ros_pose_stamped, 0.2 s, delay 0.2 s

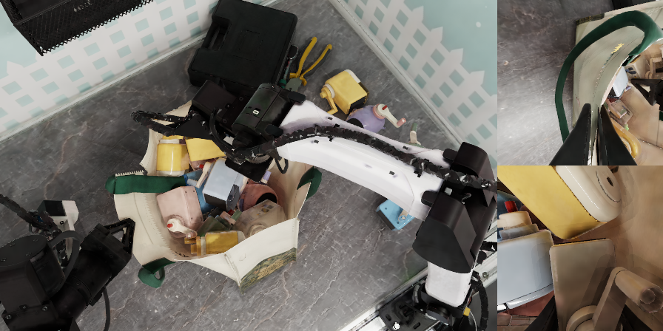R 389 -158 133, 21 -15 -97, 46 -86 23, 46. L 371 96 188, 48 -62 -62, -1 -71 71, 5. Camera 160 1 820, 29 -18 -94, -53 -85 0
right_pose: {position: {x: 0.3888, y: -0.1581, z: 0.1333}, orientation: {x: 0.959, y: 0.250, z: 0.086, w: 0.099}}
right_gripper: {position: 0.0464}
left_pose: {position: {x: 0.3711, y: 0.0958, z: 0.1876}, orientation: {x: 0.895, y: 0.092, z: 0.231, w: 0.371}}
left_gripper: {position: 0.0047}

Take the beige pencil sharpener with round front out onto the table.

right_pose: {position: {x: 0.3834, y: -0.1461, z: 0.1985}, orientation: {x: 0.959, y: 0.250, z: 0.091, w: 0.097}}
right_gripper: {position: 0.0398}
left_pose: {position: {x: 0.3711, y: 0.0959, z: 0.1876}, orientation: {x: 0.895, y: 0.092, z: 0.231, w: 0.371}}
left_gripper: {position: 0.0000}
